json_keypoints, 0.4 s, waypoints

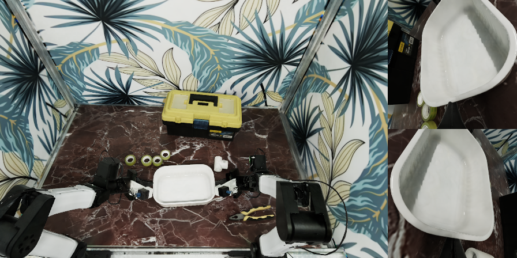R 269 -173 57, 24 82 -52, 76 18 63, 0. L 262 91 65, 31 -80 -52, -73 15 -66, 0. Camera -115 -58 883, 62 -2 -78, 0 -100 3
{"right": {"points": [241.0, -271.7, 120.2, 261.7, -175.2, 51.2, 276.9, -171.6, 63.7]}, "left": {"points": [225.0, 186.7, 127.0, 254.7, 92.3, 58.5, 269.3, 89.4, 71.8]}}

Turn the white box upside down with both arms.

{"right": {"points": [236.0, -263.5, 146.1, 239.8, -154.7, 94.7, 257.9, -153.2, 103.1]}, "left": {"points": [222.7, 181.5, 152.0, 234.6, 74.1, 98.9, 251.8, 72.9, 109.0]}}
